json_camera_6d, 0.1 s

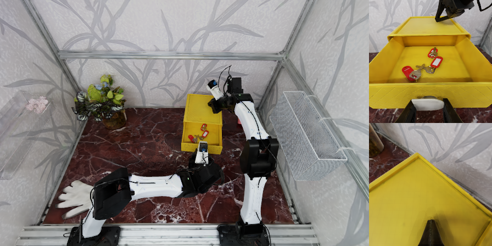R 132 -98 937, -51 -3 86, 76 -48 43, 0. L 74 129 813, 8 -58 81, 100 8 -4, 36. Camera 898, 1 -63 -78
{"right": {"position": [0.132, -0.098, 0.937], "rotation": [-0.400, -0.875, -0.273, 0.761, -0.483, 0.433], "gripper": 0.000}, "left": {"position": [0.074, 0.129, 0.813], "rotation": [0.040, -0.810, -0.585, 0.996, 0.081, -0.045], "gripper": 0.036}}

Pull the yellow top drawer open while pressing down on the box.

{"right": {"position": [0.134, -0.087, 0.951], "rotation": [-0.403, -0.885, -0.235, 0.767, -0.466, 0.441], "gripper": 0.000}, "left": {"position": [0.069, 0.148, 0.798], "rotation": [0.052, -0.813, -0.581, 0.997, 0.080, -0.023], "gripper": 0.025}}
